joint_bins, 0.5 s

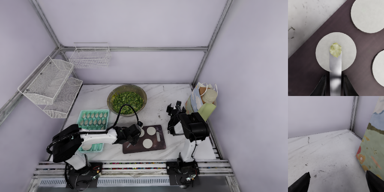R joints 6 105 24 68 25 4, 412 -328 83, 92 -33 -19, -33 -94 2, 93. L joints -62 95 50 -21 -11 -21, 191 -3 27, 34 -28 -90, -64 -77 0, 24. Camera -131 -60 876, 64 -1 -77, -1 -100 0

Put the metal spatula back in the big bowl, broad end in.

128 128 128 128 128 128 255 128 127 127 129 127 128 38
